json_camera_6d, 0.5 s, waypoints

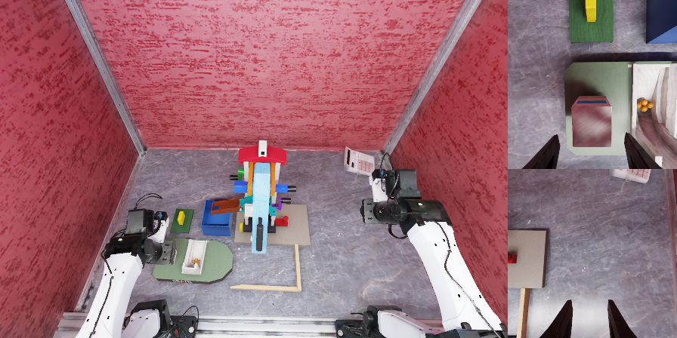R 347 127 776, 0 15 99, 100 1 -1, 33. L -285 264 812, 1 35 94, 100 5 -3, 62. Camera 898, 1 -65 -76
{"right": {"position": [0.347, 0.127, 0.776], "rotation": [0.015, -0.989, 0.149, 1.000, 0.014, -0.007], "gripper": 0.033}, "left": {"position": [-0.285, 0.264, 0.812], "rotation": [0.052, -0.937, 0.344, 0.999, 0.045, -0.027], "gripper": 0.062}}

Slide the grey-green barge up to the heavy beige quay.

{"right": {"position": [0.347, 0.127, 0.776], "rotation": [0.022, -0.988, 0.152, 1.000, 0.021, -0.005], "gripper": 0.033}, "left": {"position": [-0.284, 0.277, 0.847], "rotation": [0.049, -0.937, 0.346, 0.999, 0.041, -0.029], "gripper": 0.062}}
